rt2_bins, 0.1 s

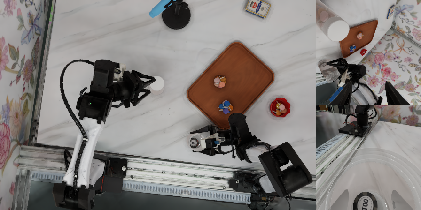R 130 -37 47, -23 93 -28, 96 26 8, 63. L 291 151 251, 33 -77 -54, 66 -22 72, 51. Camera 131 116 1333, 9 0 -100, 11 -99 1

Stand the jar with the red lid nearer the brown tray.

0 129 128 128 128 128 128 195 128 128 128 128 128 128 117
